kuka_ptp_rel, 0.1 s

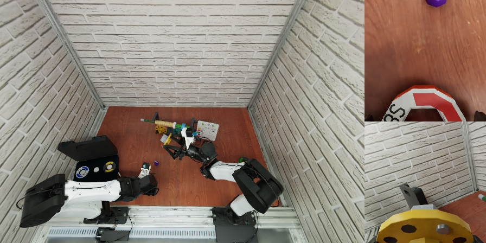R joints 37 87 29 71 -33 23, 265 5 265, 34 92 19, 92 -28 -28, 76. L joints -65 72 23 -21 -23 -51, 151 133 21, 48 -11 -87, -18 -98 2, 89. Camera -112 -58 881, 63 0 -78, 1 -100 0

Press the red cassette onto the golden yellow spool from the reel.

R: GRIP(68.8)
L: PTP_REL {A1 0.04, A2 0.42, A3 0.45, A4 -0.52, A5 0.03, A6 0.02}
L: GRIP(82.6)
